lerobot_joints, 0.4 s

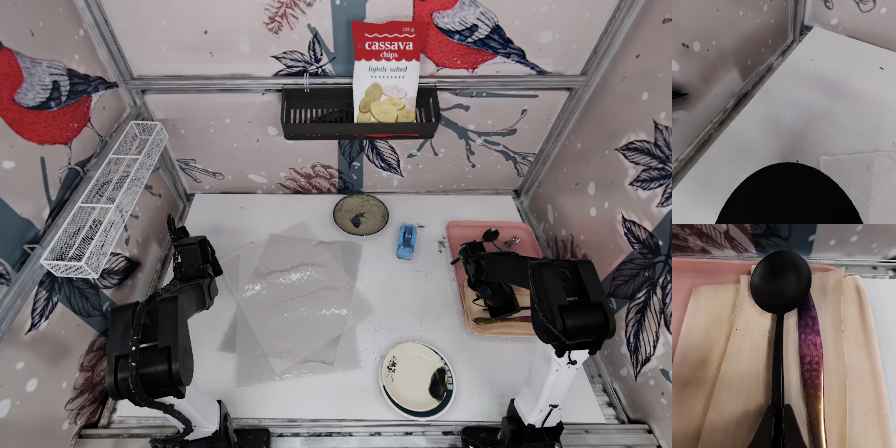R joints 4 111 61 -44 43 94, 310 -398 24, -1 -67 -74, -100 0 1, 9. L joints 11 95 44 13 -15 -11, 413 430 94, 69 40 -59, 50 -86 0, 41. Camera -120 63 887, 64 0 -77, -1 -100 0
{"right_j1.pos": 3.8, "right_j2.pos": 111.1, "right_j3.pos": 61.0, "right_j4.pos": -43.5, "right_j5.pos": 42.6, "right_j6.pos": 94.2, "right_grip.pos": 9, "left_j1.pos": 11.3, "left_j2.pos": 94.9, "left_j3.pos": 44.3, "left_j4.pos": 13.3, "left_j5.pos": -15.0, "left_j6.pos": -10.8, "left_grip.pos": 45}

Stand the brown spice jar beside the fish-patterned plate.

{"right_j1.pos": 4.0, "right_j2.pos": 106.6, "right_j3.pos": 65.1, "right_j4.pos": -52.5, "right_j5.pos": 42.5, "right_j6.pos": 94.3, "right_grip.pos": 0, "left_j1.pos": 11.3, "left_j2.pos": 94.9, "left_j3.pos": 44.3, "left_j4.pos": 13.3, "left_j5.pos": -15.0, "left_j6.pos": -10.9, "left_grip.pos": 0}
